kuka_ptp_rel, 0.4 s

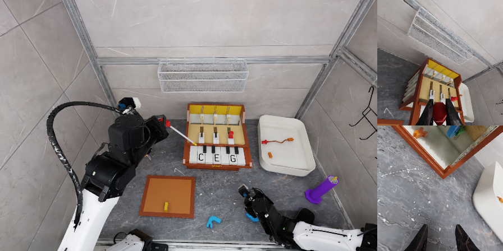R joints 53 72 12 23 36 -16, 251 -141 63, 86 15 -48, 44 -69 57, 37. L joints -21 61 92 -46 -10 -42, 292 222 468, 94 -20 -26, 0 -79 61, 17. Camera -102 92 877, 67 7 -73, 8 -100 -2

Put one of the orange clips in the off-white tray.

R: PTP_REL {A1 2.46, A2 15.67, A3 7.82, A4 8.45, A5 3.45, A6 9.34}
R: GRIP(37.9)
L: GRIP(0.0)
